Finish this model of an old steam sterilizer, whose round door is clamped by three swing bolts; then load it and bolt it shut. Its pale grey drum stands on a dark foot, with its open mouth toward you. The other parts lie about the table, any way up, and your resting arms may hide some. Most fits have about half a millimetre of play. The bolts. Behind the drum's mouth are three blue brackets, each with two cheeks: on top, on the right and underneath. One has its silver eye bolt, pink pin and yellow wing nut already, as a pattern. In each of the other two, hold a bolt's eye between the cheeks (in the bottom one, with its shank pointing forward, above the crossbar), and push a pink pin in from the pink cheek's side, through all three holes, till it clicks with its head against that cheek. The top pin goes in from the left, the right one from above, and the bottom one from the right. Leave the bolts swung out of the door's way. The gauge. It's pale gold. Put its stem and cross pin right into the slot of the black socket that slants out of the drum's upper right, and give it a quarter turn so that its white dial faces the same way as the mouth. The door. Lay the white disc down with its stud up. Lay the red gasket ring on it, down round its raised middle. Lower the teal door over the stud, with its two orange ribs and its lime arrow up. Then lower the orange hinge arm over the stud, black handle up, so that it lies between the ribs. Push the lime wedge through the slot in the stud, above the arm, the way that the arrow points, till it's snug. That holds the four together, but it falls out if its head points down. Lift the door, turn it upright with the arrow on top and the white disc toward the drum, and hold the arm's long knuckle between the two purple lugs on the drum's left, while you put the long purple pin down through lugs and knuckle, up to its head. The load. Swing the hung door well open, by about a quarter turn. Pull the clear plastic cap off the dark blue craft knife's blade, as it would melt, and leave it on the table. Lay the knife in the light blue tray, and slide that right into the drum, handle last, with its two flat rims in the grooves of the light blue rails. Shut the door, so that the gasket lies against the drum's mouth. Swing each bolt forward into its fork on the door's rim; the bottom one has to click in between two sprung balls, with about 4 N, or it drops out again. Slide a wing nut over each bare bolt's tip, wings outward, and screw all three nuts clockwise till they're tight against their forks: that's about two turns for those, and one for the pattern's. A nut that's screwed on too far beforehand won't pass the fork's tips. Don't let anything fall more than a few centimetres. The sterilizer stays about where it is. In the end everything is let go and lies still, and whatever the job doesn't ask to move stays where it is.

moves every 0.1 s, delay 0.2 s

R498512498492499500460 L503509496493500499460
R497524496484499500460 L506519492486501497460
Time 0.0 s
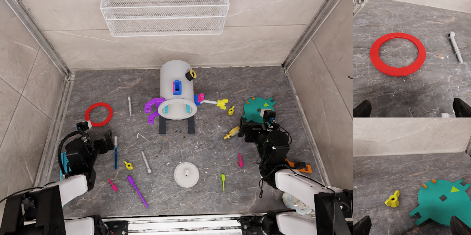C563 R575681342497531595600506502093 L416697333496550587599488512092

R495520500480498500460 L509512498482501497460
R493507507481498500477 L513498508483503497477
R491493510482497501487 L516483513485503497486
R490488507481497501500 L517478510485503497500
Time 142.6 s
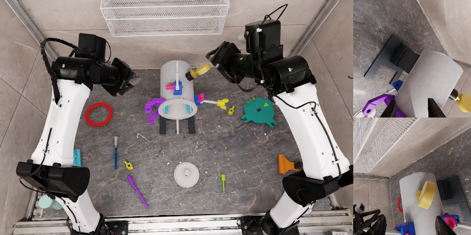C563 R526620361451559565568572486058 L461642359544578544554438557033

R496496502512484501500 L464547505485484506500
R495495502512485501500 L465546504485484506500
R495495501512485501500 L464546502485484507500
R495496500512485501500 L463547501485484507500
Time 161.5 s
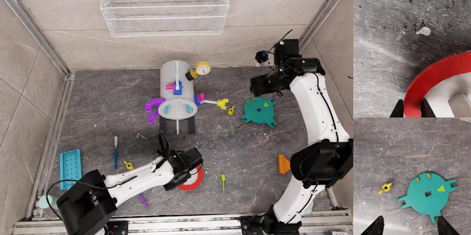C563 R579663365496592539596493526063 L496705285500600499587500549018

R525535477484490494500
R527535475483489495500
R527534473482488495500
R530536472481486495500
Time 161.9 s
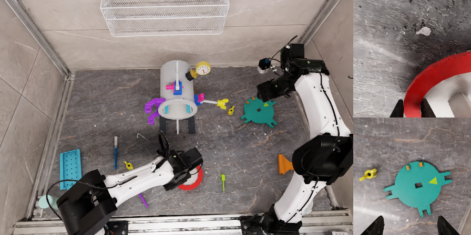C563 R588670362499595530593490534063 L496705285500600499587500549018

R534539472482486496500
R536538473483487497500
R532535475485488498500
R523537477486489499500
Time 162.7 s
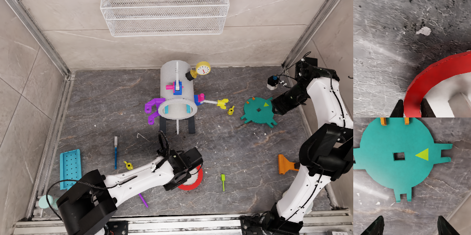C563 R607686354502599512586492551063 L496705285500600499587500549018

R502523485492496501500
R501521483492497501500
R500521482491498501500
R499519483491498501500
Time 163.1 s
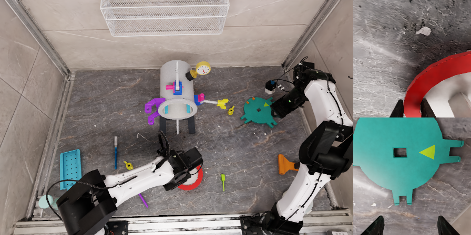C563 R608691354501600509584494554063 L496705285500600499587500549018

R499519483492498501500
R499520482491498502500
R499518482491499502500
R499514485492499501500
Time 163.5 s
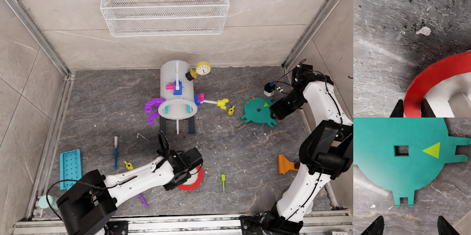C563 R608694353501600507583495555063 L496705285500600499587500549018

R499512485493499501500
R499512485493499501500
R499512485493499501500
R499511485493499501500
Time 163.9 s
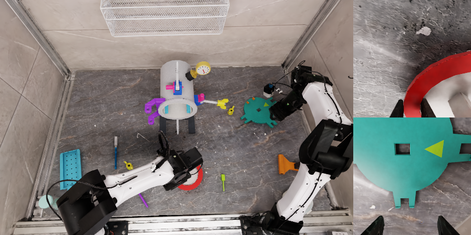C563 R608695352501600507583496555063 L496705285500600499587500549018

R499509486493499501500
R499506489495499501500
R499504492496499501500
R499502495
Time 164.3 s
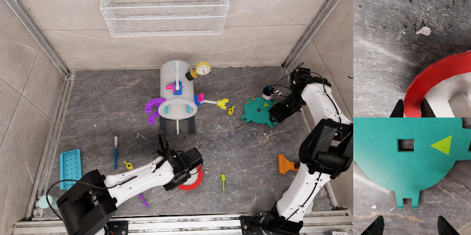C563 R608697350500600504583498555063 L496705285500600499587500549018

R500500498
hold
hold
R500498502
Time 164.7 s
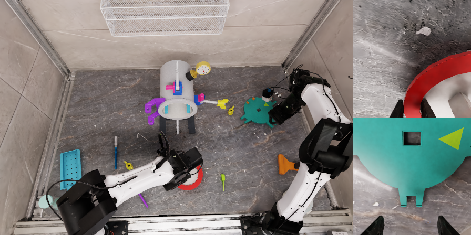C563 R608698348500600501583500556063 L496705285500600499587500549018

R500498502
R500498502
R500498502
R500498502
R500498502
R500498502
R500498502 L502502499
R500498502 L504504499
R500499502 L505504499
L504505500
L503504500
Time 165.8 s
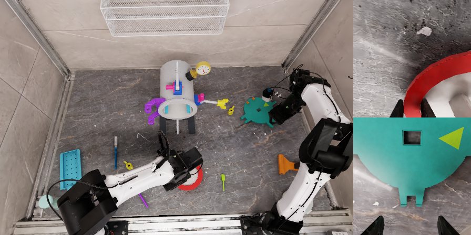C563 R608698349500600501583500556063 L496706285499600499587501549018

L504503500
L504502500
L504501500
L504501500
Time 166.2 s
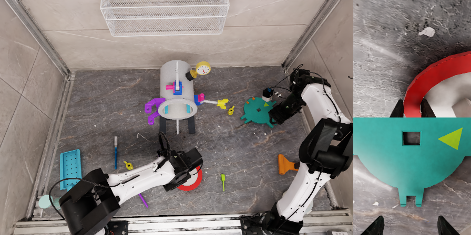C563 R608698349500600501583500556063 L496707285499600499587502549018

L504501500
L504501500
L504501500
L503501500
L503501500
L502501500
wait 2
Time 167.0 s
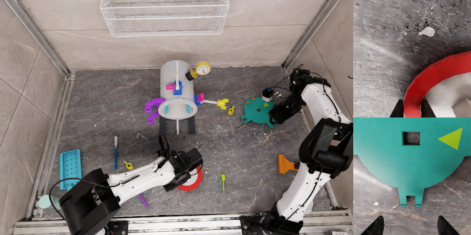C563 R608698349500600501583500556063 L496707285499600499587502550018

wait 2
L501500500500500499514
L501500500500500499507
hold
L503501502
L502501501
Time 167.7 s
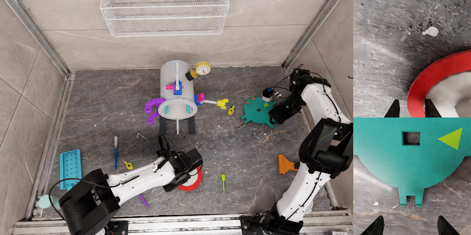C563 R608698349500600501583500556063 L496707284498600499587502550025

L502500501
L502500501
L502500501
L502501501
L502501501
L502500501
L502500501
L502500501
L502501501
L502500501
L502500501
L502500501
L502500501
L502500501
L502500501
R502509504502500499492 L496496497499500502500
R504519507503500499492 L490492494497500504500
R502526504 L491484494497500504500
R500530498499500500500 L493477496498500503500
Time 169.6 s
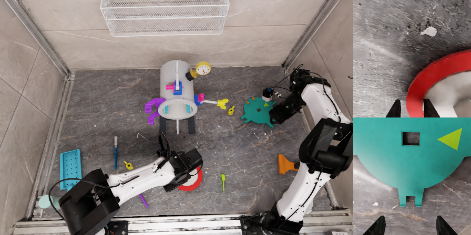C563 R608698349500600502583499556057 L496707285498600499587502550024

R499527494 L493471496498500503500
R500519496 L495471499
R499513496499500500500 L497471501501499500500
R500509497 L497472502
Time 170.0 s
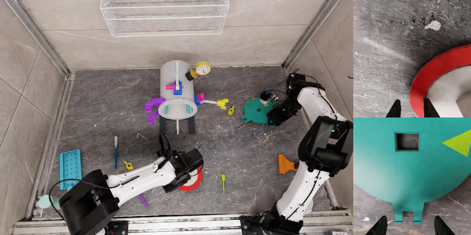C563 R608705350500600502583499556055 L495705283497600497587504549024

R499509495 L498472502502499499500
R499509494 L500472503
R498510493497500501500 L500472504502500498500
R498510493497500501500 L499472504
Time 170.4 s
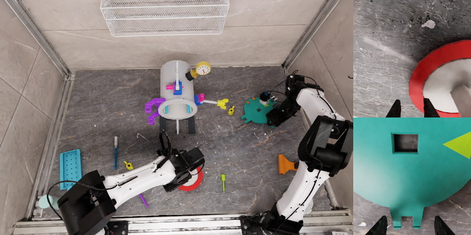C563 R608706350500600503583498556055 L496702283497600497587504549024

R498509493497500501500 L498474503
R499507493 L497476503
R499506494 L496479502
R499506494 L495480502
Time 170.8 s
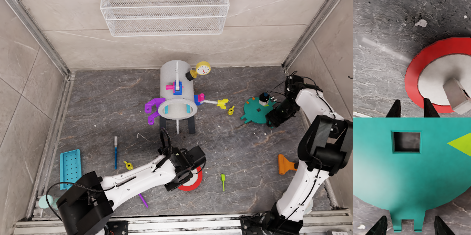C563 R608708350500600502583499556055 L497700284498600498587503549024

R499506494 L495481502
R499506494 L496481502
R499504496 L496483502
R500502498 L496489501
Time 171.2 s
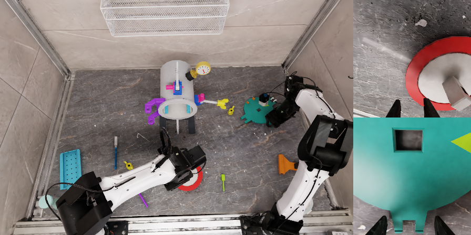C563 R608708349500600501583500556055 L497698284499600498587502549024

L495497500
L496502500
L498502501
L499502502
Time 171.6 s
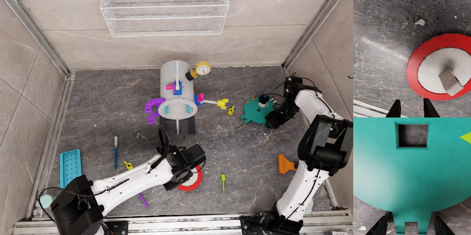C563 R608709348500600500583500556055 L497694284499600498587501549024

L500502502
L500502502
L500502502
L500502501
L500502501
hold
L501502500
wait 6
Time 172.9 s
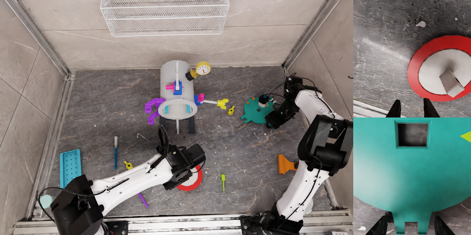C563 R608709348500600500583500556055 L496694284499600499587501549024

hold
R500500500500500500471
R500499500500500500471
R500500500500500500485
R500500500500500500490
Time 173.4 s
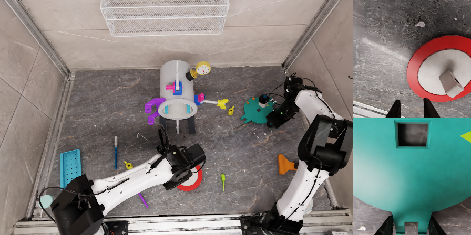C563 R608709348500600500583500556039 L497694284499600499587501549024

R500499500500500500490
R500499500500500500490
R498494496498501501490 L498498501500500499500
R497489493497501502490 L496497502499501498500
R493475495500503501490 L492494504499502497500
R490461496502504501490 L487491505499503496500
R482452491504504501490 L486488503499503494500
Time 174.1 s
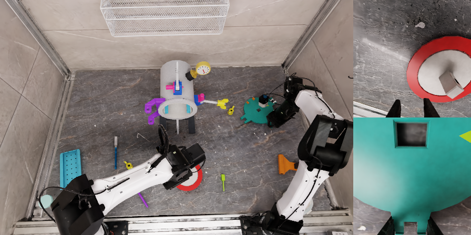C563 R608709348500600499583501556037 L496695285499600499587502549024

R476445488506503501490 L487484502499503493500
R472447488508502500490 L491484501500503492500
R466457482505499501490 L492486501500504493500
R464468477503496501490 L490488500500504493500
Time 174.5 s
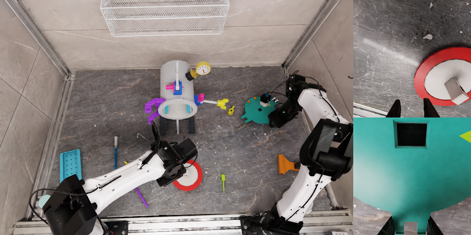C563 R605700344500600500584500554037 L491693287501600498587500548024

R463474473501495502490 L490488500500504493500
R472478480502496501490 L493488500500503494500
R474477480503496501490 L495488500500503494500
R473478477503495501490 L494489499500503494500
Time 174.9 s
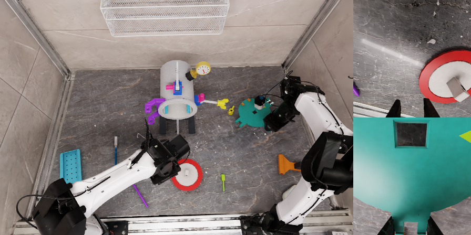C563 R595693336500600499581501559037 L488692288504600498588497547024

R469478471502494501490 L491488499500503493500
R475479480503495500490 L492489499500502494500
R476481478503495500490 L493488499501503493500
R477484473503495500490 L492489498501504493500
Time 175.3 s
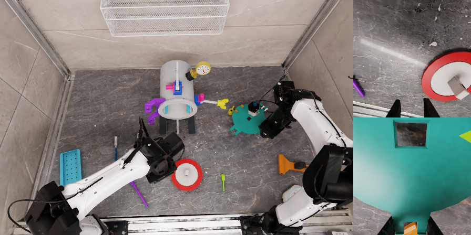C563 R588690328500600498576501565037 L485690289507600497589495546024

R473485466502493500490 L490489498501504493500
R479485477503495500490 L494489499501503494500
R476487482504494501490 L495489500501504493500
R471491482504492501490 L493490500501505493500
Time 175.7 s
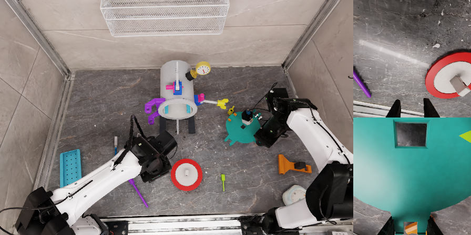C563 R581687318500600497571502571037 L482688289510599498589492544024

R467493480503491501490 L491489500501505493500
R461491485504489501490 L489486504503506491500
R459492490504490501490 L487485508503507490500
R456494491504489501490 L485486510503508490500
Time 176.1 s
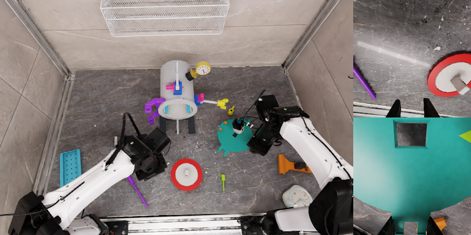C563 R572687311501600497562502578037 L478687290514599498590488542024

R468494493503493502490 L491488507503507492500
R470494492504493502490 L488487508504508492500
R467494490504493502490 L482484512506508491500
R459495487503490502490 L475481517508507489500
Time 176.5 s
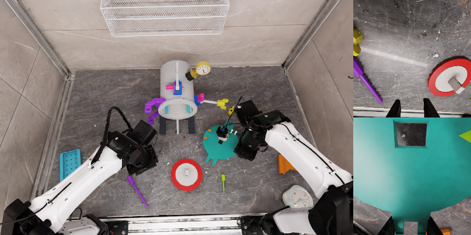C563 R560687307502600497550501587037 L473685295519598501590482539024

R465494490504492503490 L481484512507507491500
R468494489504493503490 L481484510508509492500
R466495487503492503490 L479484510509510492500
R460495482503490503490 L472481513512509491500
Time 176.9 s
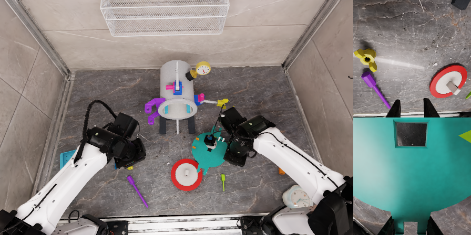C563 R550687302503600498538501592037 L464681301525597506590475536024

R467495485503492504490 L479482510511508492500
R470497487503493504490 L480482507512509493500
R470498486503493504490 L478481507513510494500
R466499482503491504490 L470479509515509494500
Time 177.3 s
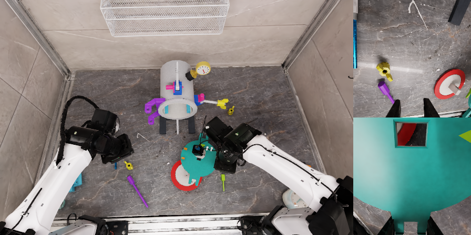C563 R540687297503600499526500597037 L454678305529595513590468531024

R473499486502493504490 L480482506513508495500
R481502492502497504490 L481481504515509496500
R486505496501499504490 L478480503516510497500
R486508495501499503490 L469477505519509498500
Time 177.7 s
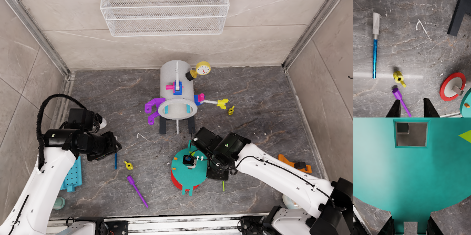C563 R532688291501600501515499599037 L444674308532592521590463525024

R487505496501499503490 L479481503515508498500
R489506497501500503490 L481481501516509500500
R493507498501501503490 L479480500517509501500
R495510498 L470477500520507502500
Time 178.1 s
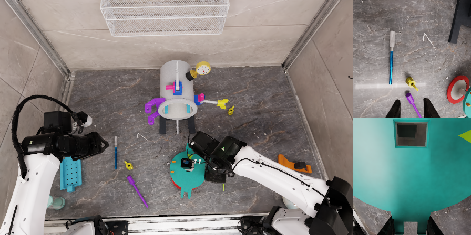C563 R531690290501600501513499599037 L433671309532590531591462518024

R495507499500501502490 L480480500516507502500
R493503500 L486482498515507503500
R492501501501501503490 L489484498513507503500
R493500500501501503490 L486483498514505503500
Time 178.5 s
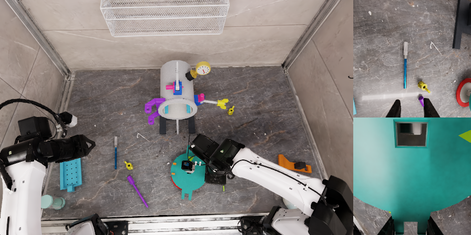C563 R532694289502600500513500599037 L423667308529587541592464512024

R494500499 L487484498513504503500
R495500499 L492485499511505502500
R494500499 L496487499510505501500
R494499499 L498488500509504501500
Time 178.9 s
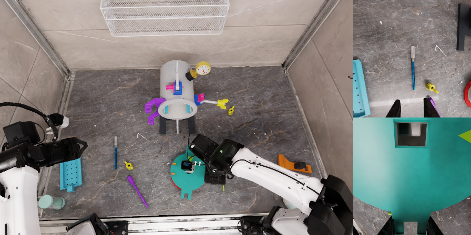C563 R532694289502600500513500599037 L416665307525585547594467509024

R494498500 L498487500509503501500
R493498500 L498487500509503501500
R493498500 L498487500509503501500
R494498499 L498487500509503501500
